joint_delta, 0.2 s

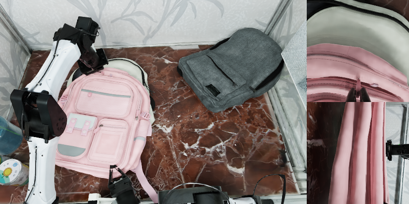R joints 92 128 46 66 66 -76, 142 109 66, 91 41 -12, 10 6 99, 42. L joints -13 142 139 -70 1 -32, 528 181 114, 27 -8 -96, 30 -94 17, 5. Camera -7 -26 789, 48 0 -87, -4 -100 -2

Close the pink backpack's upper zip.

R501498503495475496458 L533498494421476359496
